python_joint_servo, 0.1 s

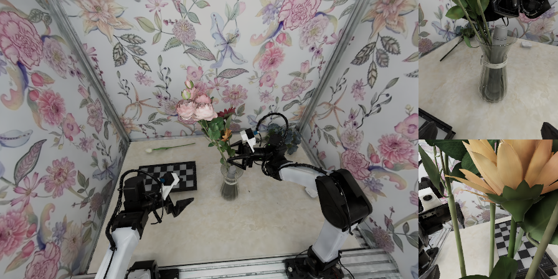R joints 18 105 62 49 -69 23, 371 -25 267, 7 100 4, 96 -6 -27, 83. L joints 0 53 34 -12 59 27, 250 161 221, 44 -86 -27, -89 -46 1, 95. Camera -78 71 832, 69 -2 -72, -7 -100 -3
right.servo_j([0.309, 1.824, 1.076, 0.862, -1.206, 0.396])
right.gripper.move(0.083)
left.servo_j([0.008, 0.933, 0.594, -0.209, 1.032, 0.471])
left.gripper.move(0.095)

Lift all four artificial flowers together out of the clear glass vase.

right.servo_j([0.357, 1.855, 1.131, 0.861, -1.141, 0.394])
